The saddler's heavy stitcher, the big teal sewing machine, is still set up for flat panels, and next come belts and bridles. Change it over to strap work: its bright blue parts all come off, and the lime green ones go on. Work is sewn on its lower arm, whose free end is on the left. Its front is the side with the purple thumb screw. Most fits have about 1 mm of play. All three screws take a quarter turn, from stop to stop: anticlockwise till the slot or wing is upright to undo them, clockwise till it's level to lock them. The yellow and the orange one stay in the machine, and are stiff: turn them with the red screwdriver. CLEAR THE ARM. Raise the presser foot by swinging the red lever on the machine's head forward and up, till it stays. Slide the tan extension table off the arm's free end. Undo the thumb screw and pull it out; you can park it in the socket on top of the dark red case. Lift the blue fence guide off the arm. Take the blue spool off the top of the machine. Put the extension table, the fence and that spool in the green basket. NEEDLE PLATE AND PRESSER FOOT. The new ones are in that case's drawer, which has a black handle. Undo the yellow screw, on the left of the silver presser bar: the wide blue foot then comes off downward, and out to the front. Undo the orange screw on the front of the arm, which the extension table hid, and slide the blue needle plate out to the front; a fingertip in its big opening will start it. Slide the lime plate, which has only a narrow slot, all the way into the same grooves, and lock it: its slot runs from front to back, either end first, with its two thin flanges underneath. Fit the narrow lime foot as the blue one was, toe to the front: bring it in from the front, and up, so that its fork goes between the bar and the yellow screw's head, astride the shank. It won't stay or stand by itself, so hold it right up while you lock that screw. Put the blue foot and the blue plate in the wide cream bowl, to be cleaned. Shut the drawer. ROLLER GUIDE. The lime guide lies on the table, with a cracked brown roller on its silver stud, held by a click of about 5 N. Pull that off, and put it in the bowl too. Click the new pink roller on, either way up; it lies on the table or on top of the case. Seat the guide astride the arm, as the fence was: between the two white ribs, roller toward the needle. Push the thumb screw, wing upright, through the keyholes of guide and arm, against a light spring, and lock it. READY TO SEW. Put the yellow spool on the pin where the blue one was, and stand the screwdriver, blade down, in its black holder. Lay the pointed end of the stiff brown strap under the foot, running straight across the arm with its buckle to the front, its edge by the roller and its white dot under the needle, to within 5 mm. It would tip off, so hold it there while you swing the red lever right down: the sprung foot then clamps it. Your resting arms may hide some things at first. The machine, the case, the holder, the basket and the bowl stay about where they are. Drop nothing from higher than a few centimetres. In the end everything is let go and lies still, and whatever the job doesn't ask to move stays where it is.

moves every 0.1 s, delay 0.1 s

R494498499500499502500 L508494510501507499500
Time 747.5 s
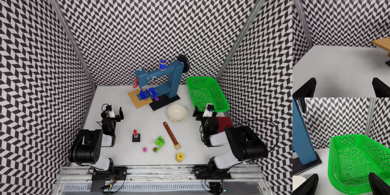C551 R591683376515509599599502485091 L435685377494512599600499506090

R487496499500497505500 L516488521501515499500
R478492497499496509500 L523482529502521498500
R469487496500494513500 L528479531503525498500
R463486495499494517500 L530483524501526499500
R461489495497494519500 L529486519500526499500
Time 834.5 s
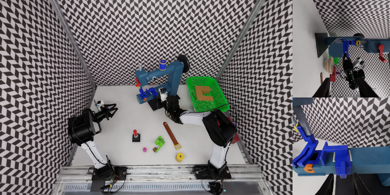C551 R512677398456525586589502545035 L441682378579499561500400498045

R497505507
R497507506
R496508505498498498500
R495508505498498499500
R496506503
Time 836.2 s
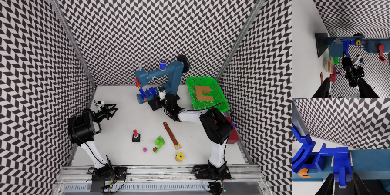C551 R511678401455526585589501546035 L441682378579499561500400498045

R500500500500500500466
R500500500500500500487
R500500500500500500490
R500500500500500500490
R500500500500500500490
R500496500
R500492500
R500489500
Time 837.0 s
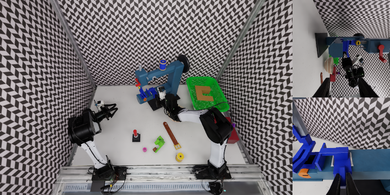C551 R511678401455526585589501546012 L441682378579499561500400498045

R501485500
R501481499
R501478499
R501475499
R501471498
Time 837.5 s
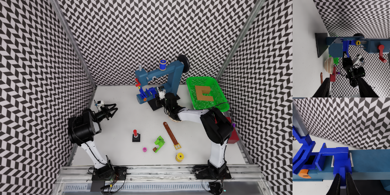C551 R510678402455529585589501546012 L441682378579499561500400498045

R501472498
R501473498503500502490
R501473499504500502490
R501474499504500503490
R501474499504500503490
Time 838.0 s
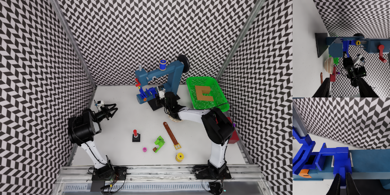C551 R510677402456531584589500546012 L441682378579499561500400498045

R501474499505500503490
R501475499505500503490
R501475499505500503490
R501476499505500503490
R500473500507500505490
R499470501510500507490
R499467502513500509490
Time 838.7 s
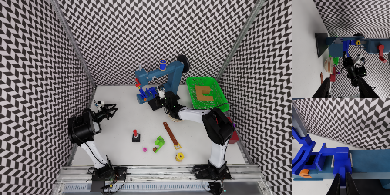C551 R510676402456531584589501546012 L441682378579499561500400498045

R498466503515500510490
R498473503513500509490
R498474503511500508490
R498475503510501507490
R498476503510500507490
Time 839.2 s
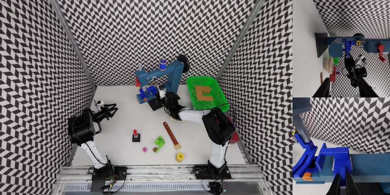C551 R510674402455526585589501546012 L441682378579499561500400498045

R498475503510500507490
R498476503510500507490
R498476504510500506490
R498476504509500506490
R498477504509500506490
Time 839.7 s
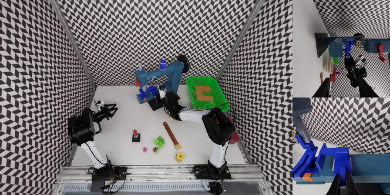C551 R511674402455525586589501546012 L441682378579499561500400498045

R498477504508500506490
R502475492508500506490
R507473479508500505490
R512472469507500505490
R517479464504500503490
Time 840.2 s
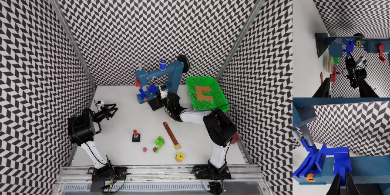C551 R513667398454516587588502547012 L441682378579499561500400498045

R517490463
R518503464497500498490
R528511474492501494490
R537514483489501492490
R534518490488501491490
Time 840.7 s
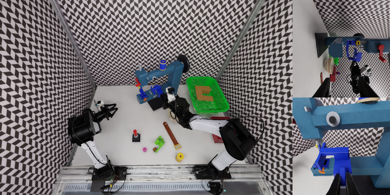C551 R521658386453511588588503547012 L441682378579499561500400498045

R539527495484500489490
R537536496481498487490
R540540494478496486490
R543537495478497486490
R541533494478496487490
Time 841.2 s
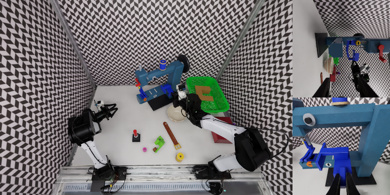C551 R540659388458524588590501543012 L441682378579499561500400498045

R538528495478495488490
R537525496479495489490
R537525495479495490490
R537526493478495490490
R537528492478495491490
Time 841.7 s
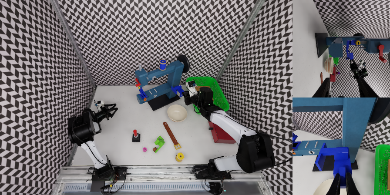C551 R559661391463541583591497542012 L441682378579499561500400498045

R537531491477495492490
R537537491476495492490
R537539489475494493490
R537537486475494494490
R536533485476494495490
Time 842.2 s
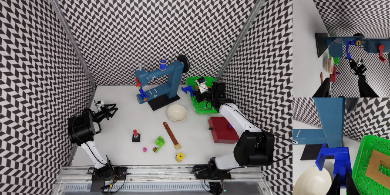C551 R578663394468556577591494542012 L441682378579499561500400498045

R535531483477494496490
R534531482477494497490
R535531481476494498490
R534534482476495498490
R532537482475495498490
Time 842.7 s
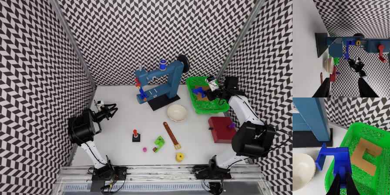C551 R598665395474569568590492542012 L441682378579499561500400498045

R529539482475495498490
R525543481475495499490
R521544481477495499490
R516544479478496500490
R511540480480497501490
